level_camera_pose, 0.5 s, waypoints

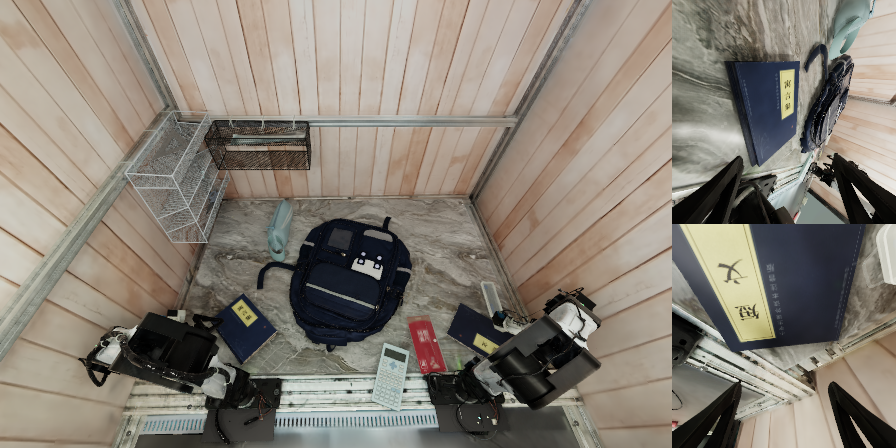R 543 832 206, 12 99 -12, 69 0 73, 89. L -346 790 244, 55 65 53, 46 -76 46, 93. Camera 888, 0 78 63, 100 0 0
R636708301512599488569500573089 L413697311555565553546424546093

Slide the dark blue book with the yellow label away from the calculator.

R635718301510599488568502573090
